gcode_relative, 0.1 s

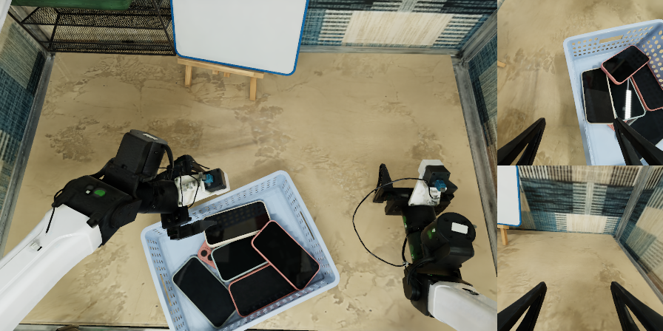R 369 -324 109, 97 -3 -25, -1 -100 7, 94. L 295 88 126, 16 -60 -78, -97 -22 -3, 93. Camera 150 -4 756, 32 1 -95, 3 -100 -1

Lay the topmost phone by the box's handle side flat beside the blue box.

T2 G91 G1 X-5.5 Y-9.9 Z-0.2 A1.8 B0.1 C-3.8 S93.1
